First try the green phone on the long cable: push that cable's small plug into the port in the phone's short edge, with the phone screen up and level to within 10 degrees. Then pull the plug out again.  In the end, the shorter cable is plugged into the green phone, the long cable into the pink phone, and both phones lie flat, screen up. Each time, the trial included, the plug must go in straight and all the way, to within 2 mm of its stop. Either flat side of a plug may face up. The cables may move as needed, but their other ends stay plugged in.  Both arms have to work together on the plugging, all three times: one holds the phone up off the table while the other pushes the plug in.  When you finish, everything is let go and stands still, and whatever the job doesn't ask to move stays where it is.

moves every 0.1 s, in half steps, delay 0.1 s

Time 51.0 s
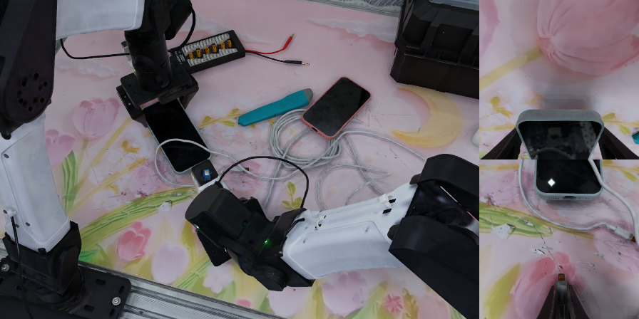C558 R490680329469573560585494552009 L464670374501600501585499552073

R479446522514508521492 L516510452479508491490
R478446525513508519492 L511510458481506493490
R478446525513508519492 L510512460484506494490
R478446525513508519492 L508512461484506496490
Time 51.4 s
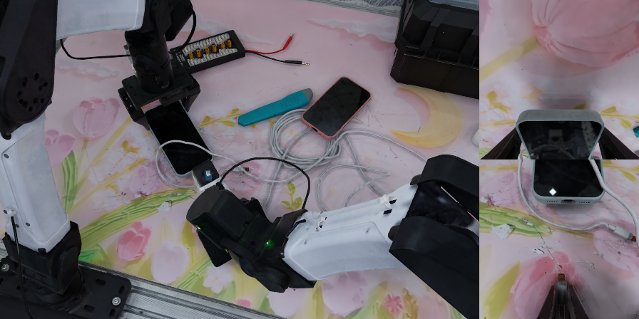C558 R490680329469573561585494552009 L465670373503600499586498551073

R477446523513508519492 L508512461484506496490
R477446523513508519492 L506508467487504497490
R479450522511508520492 L504504478491502498490
R480458520510506516492 L501502489
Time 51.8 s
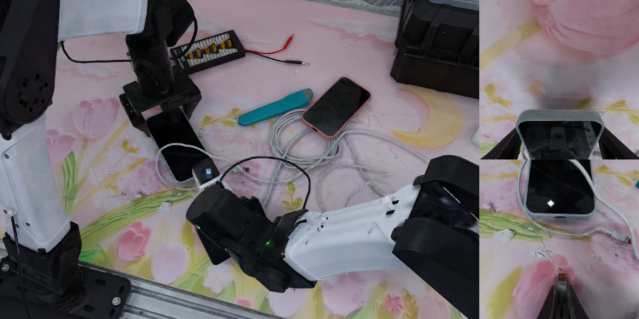C558 R489677330467570563587496550009 L466671369504600493587500549073

R485472514507504511492 L500502494
R490486509503502505492
R493492504
R496496501
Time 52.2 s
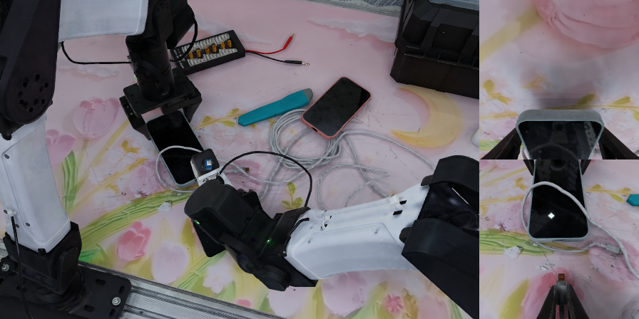C558 R487673332465567566588498548009 L466671368504600492587500549073

hold
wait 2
R529506494500514500492 L497502503
R558510491500528500492 L497504503499498498490
R585516485499540498492 L497506503
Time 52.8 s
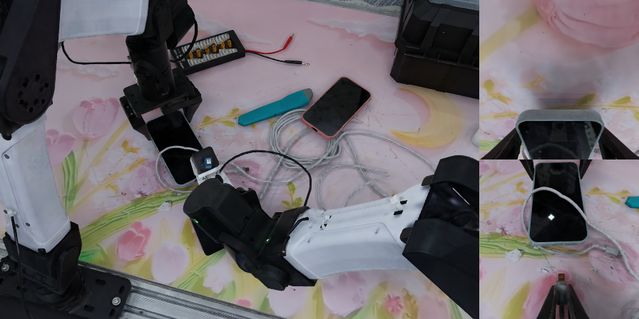C558 R488672332466566567589499546009 L466671368504600492587500549073

R599524484499546496492 L497508503
R582524488498538494492 L497508503
R577528488497538495492 L497508505
R575530488496536493492 L496508507499498498490
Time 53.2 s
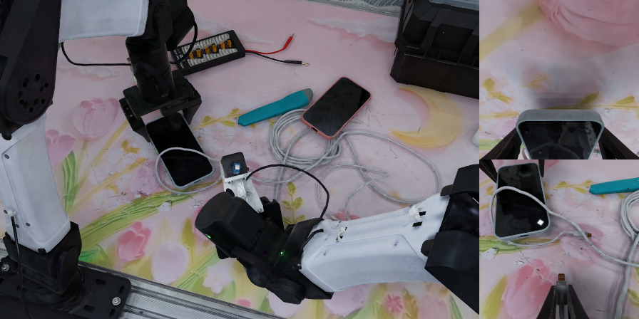C558 R497673331478564573596501528009 L466672367504600491587501549073

R574532484496534493492 L497508511
R571532485497532490492 L497508511
R564530485497528490492 L497510511
R558530486497524490492 L497510511
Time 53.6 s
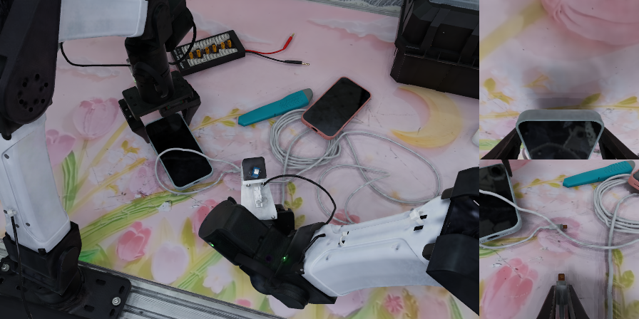C558 R504674330488564576599502514009 L466672367504599491587501549073

R557532487497520488492 L497510511
R554532486497518488492 L497512511
R548530487494514487492 L496512509
R544536486494510487492 L496514507499498498490
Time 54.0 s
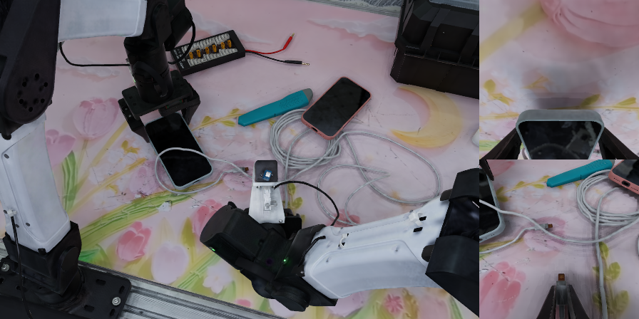C558 R508675330494564577600504504009 L465672368505600491587500550073

R538540488494506487492 L497514505
R536540488496504485492 L499510502
R532538489496504485492 L500506500
R530536490496504486492
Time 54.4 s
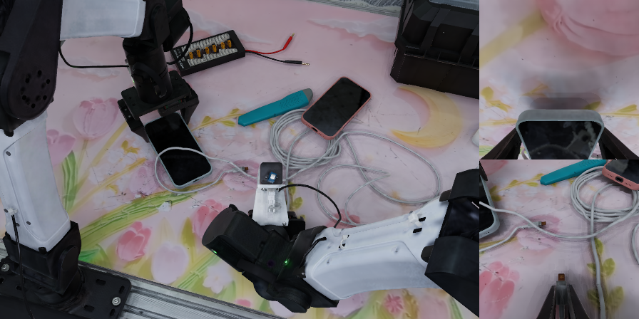C558 R509675329496564577600504502009 L465674369505599491586500550073

R530536490496502486492
R528536490496502485492
R530536490496502485492
R525530491494502487492
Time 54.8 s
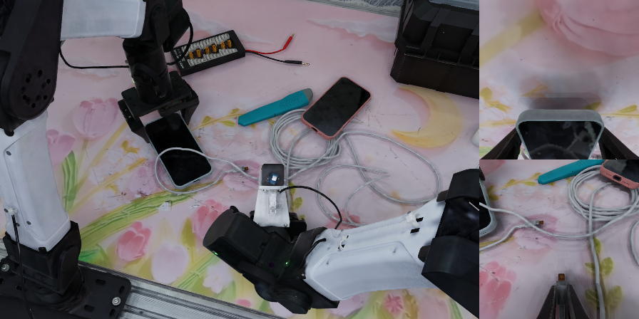C558 R510677329497564577600503501009 L465674369506599491587500550073

R519518493495500491492
R510508497
R508504498
R506504498
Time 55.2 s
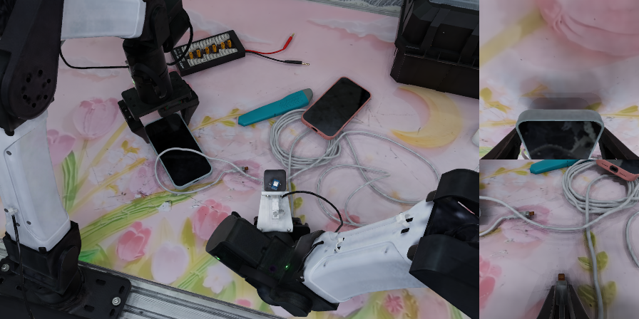C558 R512679328500565576600499501009 L465674369506599491587500550073

R504502499
hold
hold
hold
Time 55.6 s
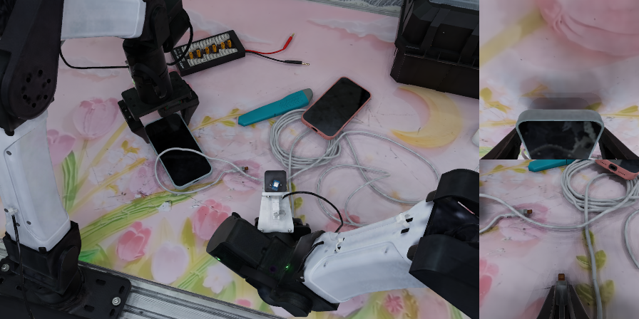C558 R513680328500565576600498501009 L465674369506599491587500550073

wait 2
R500500500500500500528
R498500501500500500528
R498500501500500500521
hold
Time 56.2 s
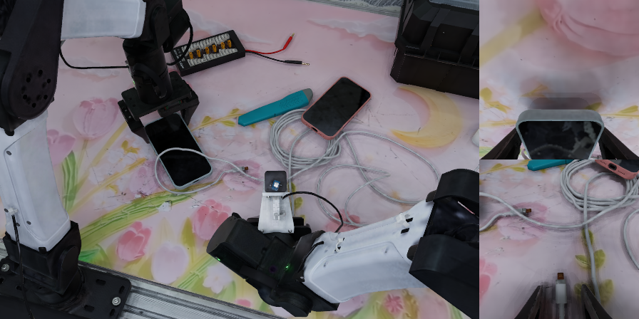C558 R513680328501566575600497501036 L465674369506599491586500550073

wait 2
R499468502
R499438502
R492424510501506502500
R482414519502510506500
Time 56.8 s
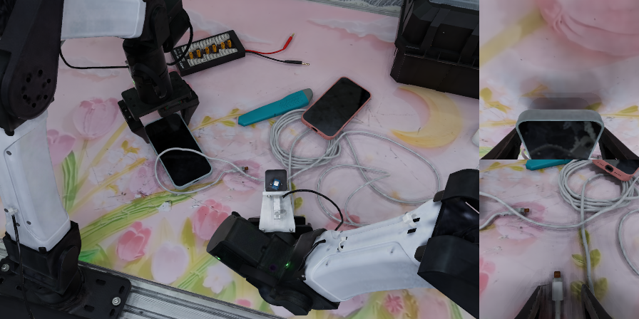C558 R514677327502566575600495501036 L465674369506599491586500550073

R479436530498524507500
R485460531493538504500
R489480538490548503500
R495502536487552499500
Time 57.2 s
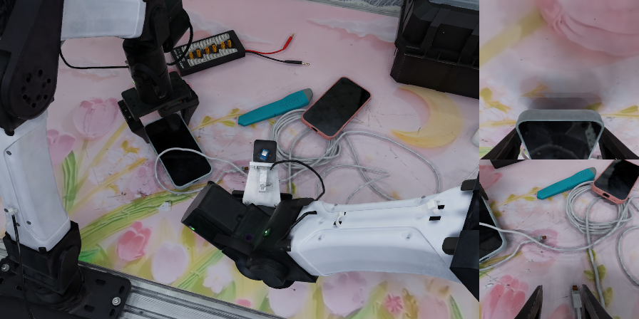C558 R506666334508567573599502488036 L465674369506599491586500550073

R504508532487552497500
R506506531487554499500
R502500532489554499500
R500498531489554499500
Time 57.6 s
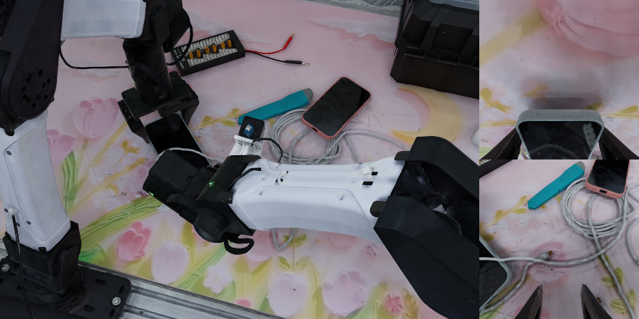C558 R501667341524572566593503463036 L465674369506599491587500550073

R512500513491540496500
R518502506488536495500
R519504501486534493500
R505502511487534497500
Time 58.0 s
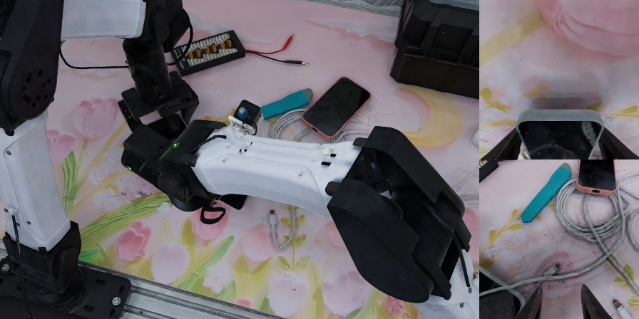C558 R500667346534573559585503448036 L465674369506599491587500550073

R511506501489524497500
R518512491488520495500
R518514489488516495500
R507516496489516497500
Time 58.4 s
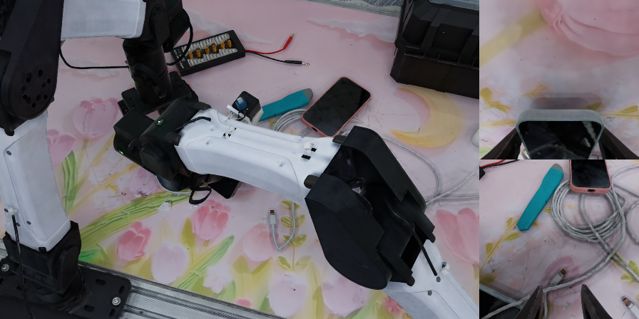C558 R499667349540575553578502438036 L465674369506599491587500550073

R504518499491516498500
R505518497491514496500
R509516495491514496500
R512512493491510496500
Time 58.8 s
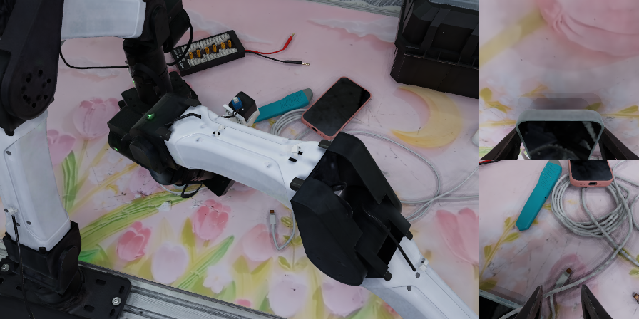C558 R497670350543576549574502432036 L465674369506599491587500550073

R513508488491506496500
R513504488491504496500
R510504489493504496500
R508504490493504498500
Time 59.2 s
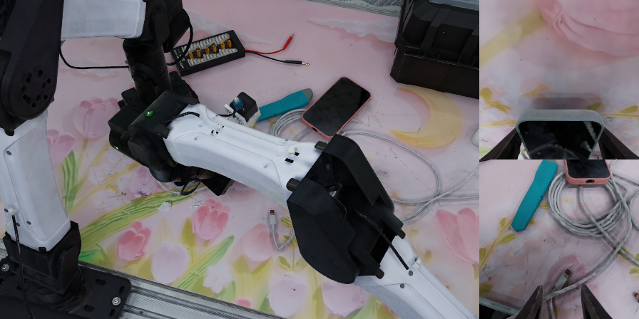C558 R498670350544576548572501431036 L465674369506599491587500550073

R508504492495502497500
R508506492495502497500
R507504494
R505504495
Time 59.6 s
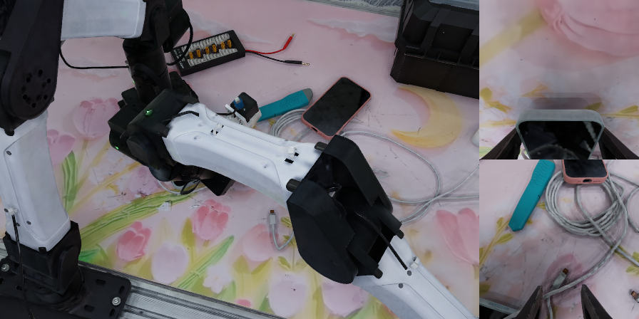C558 R498670349545577546572500430036 L465674369506599491587500550073

R503504497
hold
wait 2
R515522510500504500495
R526538518500508500495
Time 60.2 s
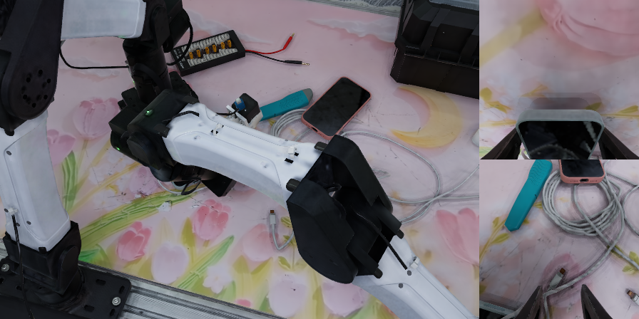C558 R499671349546577545571498430035 L465674369506599491587500550073

R527542524501512502500
R511536524503508505500
R496534516506504507500
R489524507505500505500
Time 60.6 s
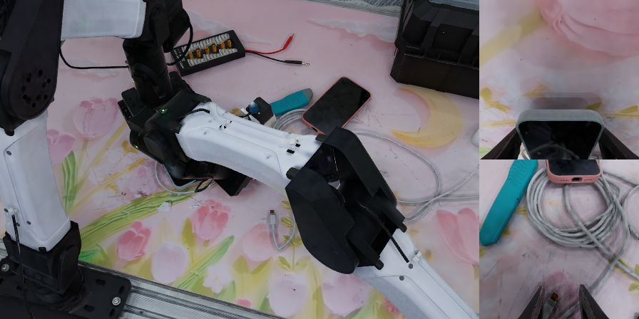C558 R505677352550576541567495426032 L465674369506599491587500550073

R484514502503498505500
R484504502503498505500
R486500502503498505500
R486500502
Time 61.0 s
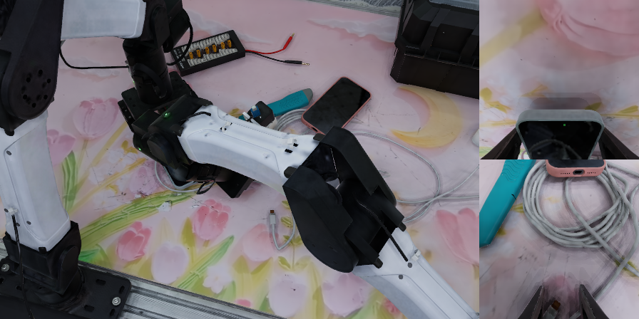C558 R505680352550576541567496426032 L465674369506599491587500550073

R479500499
R473498499
R468498498
R476496496
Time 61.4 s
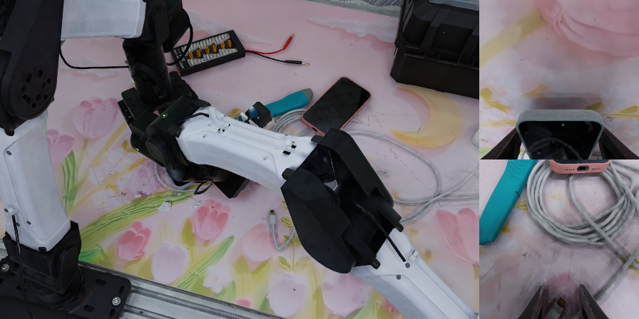C558 R503680353549577542567498426032 L465674369506599491586500550073

R481496491
R481496491
R477496490
R475496490
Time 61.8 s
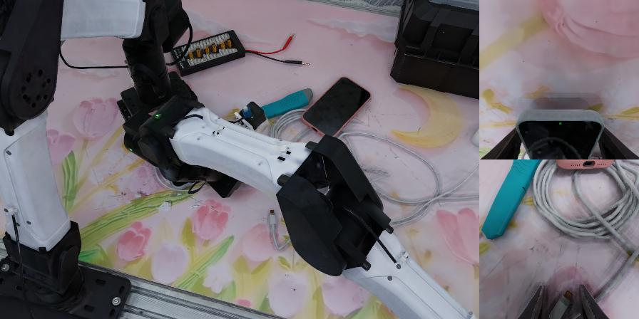C558 R501680353549576542567498425031 L464674369505600491587500550073

R478496489 L504498499
R483498490 L504498499
R487500489 L504498499
R487500491 L504498501
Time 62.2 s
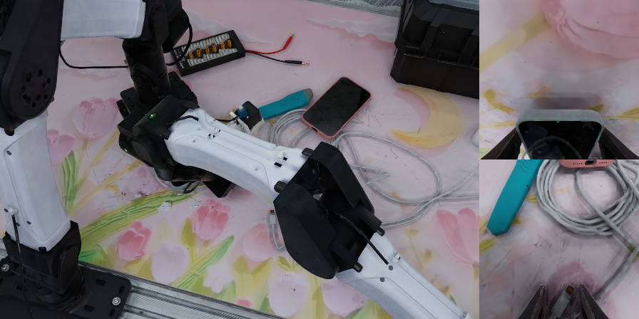C558 R500680353549576542566498425031 L464674369504600491587501550073

R487500491 L504498501
R487500491 L504498501
R488500493 L504498501
R488500495 L505498503
R491502496 L507498504
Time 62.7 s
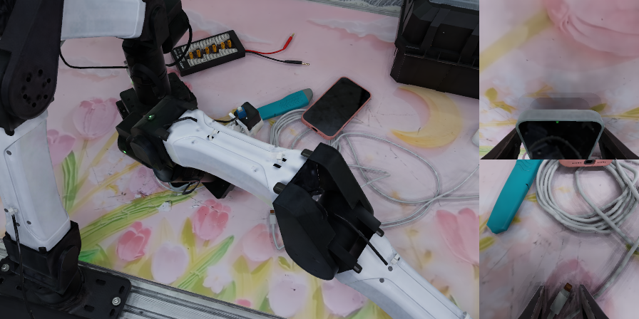C558 R500679352549576542567498426031 L464674368504599490587502549073

R493502498 L506500507
R493504498 L506500507
R493504498 L506500507
R493504498 L506500507
R494504500 L506500507
R494504500 L506500507
R494502500 L506498507
R496502499 L505498505
R496502499 L505498503
R496502499 L505498503
R496502499 L505498503
R494502500499500504500 L503504505
R493504498495500505500 L502510508
R491504498494500508500 L502516508
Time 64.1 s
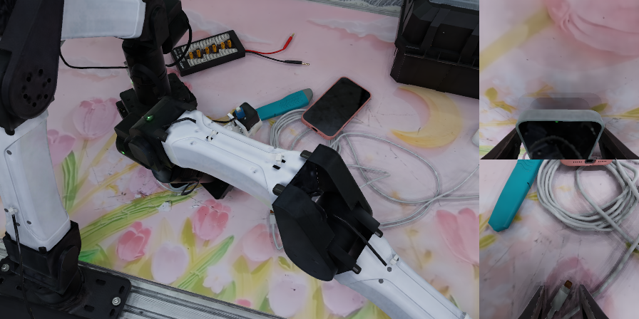C558 R499679352549576542567498426031 L464674368504599490587501550073

R493502498494500508500 L502514508
R493504498492500508493 L499510502
R495504495489500511493 L496506499
R497502497488500509500 L496504499
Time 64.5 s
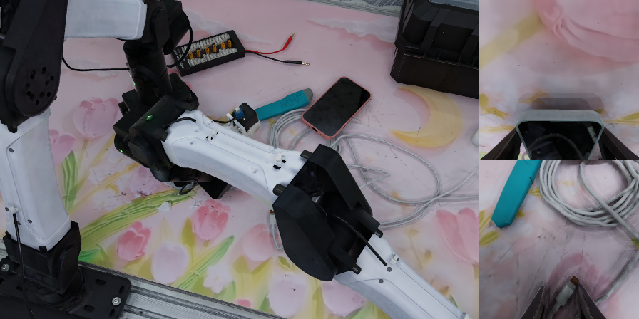C558 R497680352547578542567500426027 L465676369506599490586500550073

R501500496489500507500 L496502501
R503498495489500505500 L496502501
R503498495491500505500
R503498495491500505500
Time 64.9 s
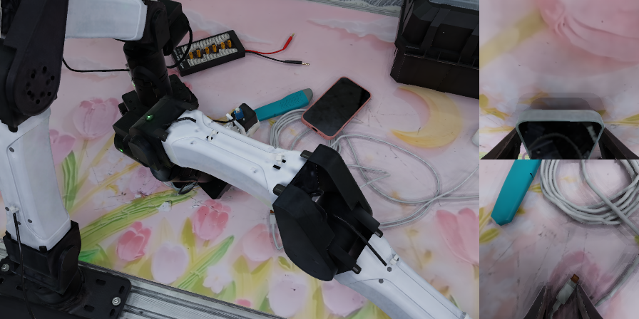C558 R497680352546579541567500426025 L464676369506599490586500550073

R503498495491500505500
R503498497491500505500
R503498495491500506500 L496500499
R503498495491500506500 L496500499
R503498495491500505500 L496500499
R503498495491500505500 L496500499
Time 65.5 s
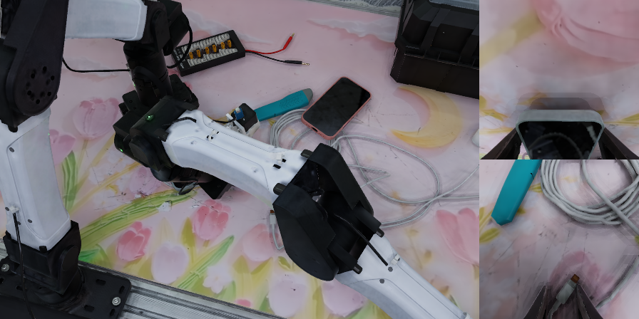C558 R497680352546579541567500426025 L465676369506599490587500550073

R503498497491502505500 L496500499
R503498497491502505500 L496500499
R503496497491502505500 L496500499
R510498497492500500500
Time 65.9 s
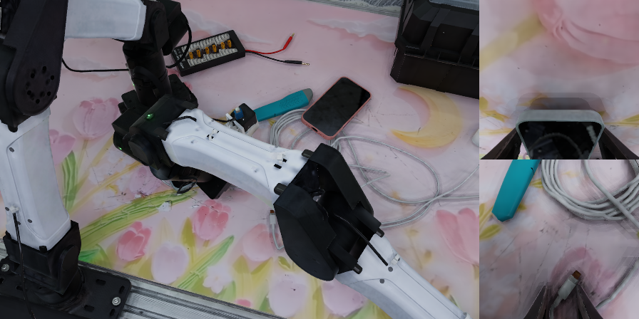C558 R496680351543581540567501426025 L464676369506599491587500550073

R512498499
R513498501
R513498501
R512498499
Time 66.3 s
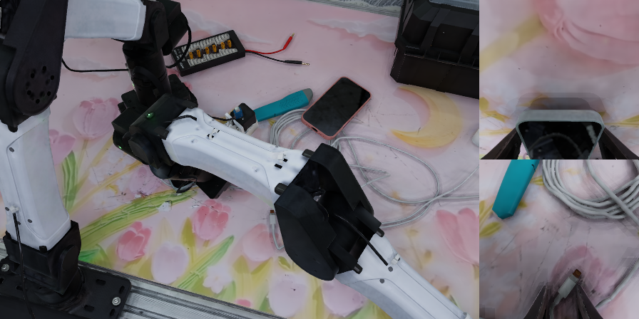C558 R496680351543582539568500427025 L464676369506599491587500550073

R512498499
R512498499
R515498502
R516496504
R516496504499502498493
R515496502499502498493
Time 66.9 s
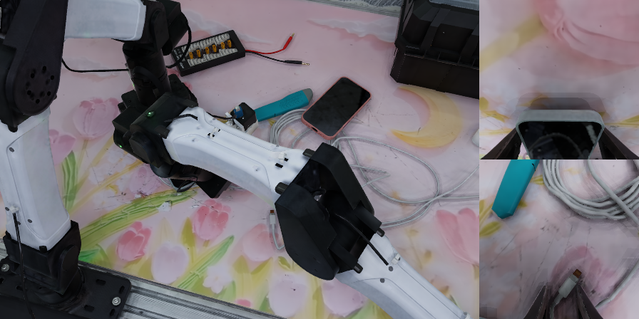C558 R496680351542582539568500427023 L464676369506599491586500550073

R517496502
R517496502
R517496502
R517496502
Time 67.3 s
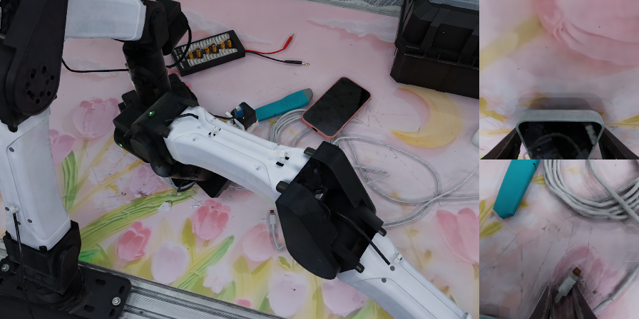C558 R495680352542582539568500427018 L464676369506599491586499551073

R517496502
R517496502
R517496502
R517496502
R517496502
R517496502499504496492
R517496502499504496492
R516496500
R516496500 L497500497
R516496500 L497500497
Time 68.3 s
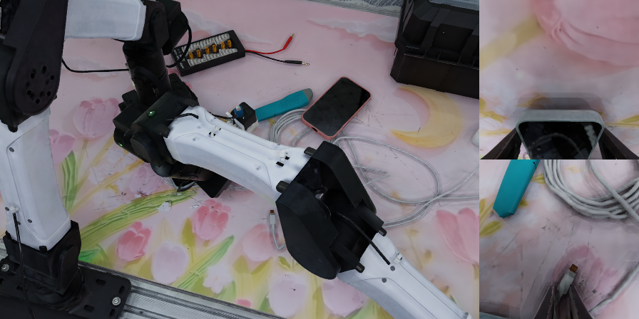C558 R495680351541582539568500427012 L465676370506599491586499551073

R517496502 L497500497
R517496502 L499500496
R515496500
R512498499 L499500496
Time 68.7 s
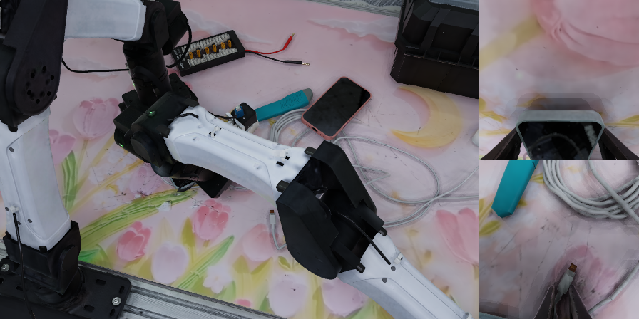C558 R496680351542583538568499427012 L465676370506599491586499551073

R508498500 L497500497
R509498502
R509498502
R509498502
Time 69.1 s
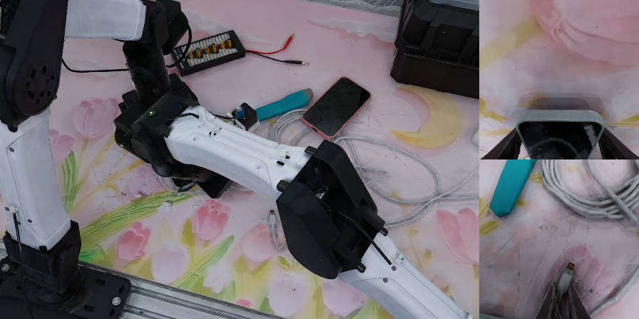C558 R496680351542583538568499427011 L465676369506599491586499550073

R509498502
R511496503501506496507
R514494507501510496507
R516496512501512498500
R513496517506514498500
R510496514506510498500
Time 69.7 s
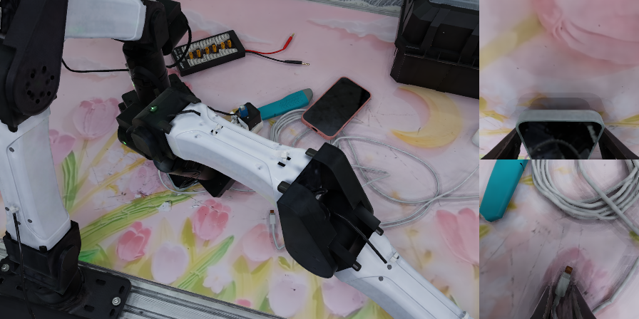C558 R498680350544583533565496424017 L464676369506599491586499550073

R503496512508506498500
R502496508508502498500
R499496511508500498500
R497496513508500500500
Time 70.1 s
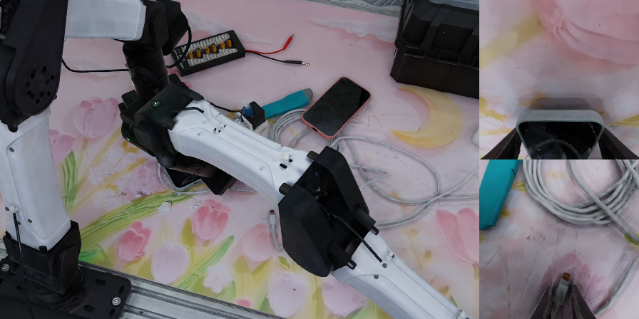C558 R499680351546583531562496422017 L464676369506599491586499550073

R497496513508500500500
R497496511508500498500
R497496511508498498500
R500496508506498498500
